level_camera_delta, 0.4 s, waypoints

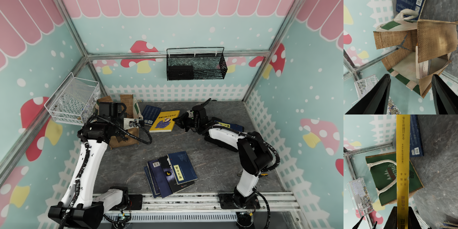R 17 705 534, -81 41 42, 27 90 -34, 13. L -244 583 435, -2 72 69, 5 69 -72, 55. Camera 890, 0 77 64, 100 0 0

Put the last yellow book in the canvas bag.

R532418461506500519487 L606478449529506490501
